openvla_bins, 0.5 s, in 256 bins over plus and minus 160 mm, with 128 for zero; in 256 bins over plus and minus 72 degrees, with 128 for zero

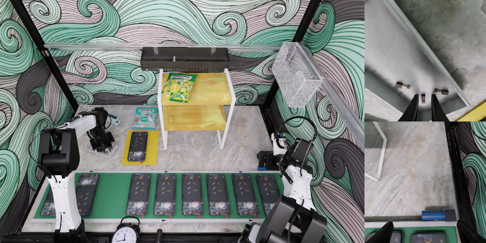R 367 145 858, -1 -5 100, 100 1 2, 90. L -373 145 1015, 0 65 76, 86 -38 34, 17. Camera 887, 1 -65 -76

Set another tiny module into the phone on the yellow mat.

128 128 128 128 128 128 247 128 128 128 129 128 128 15
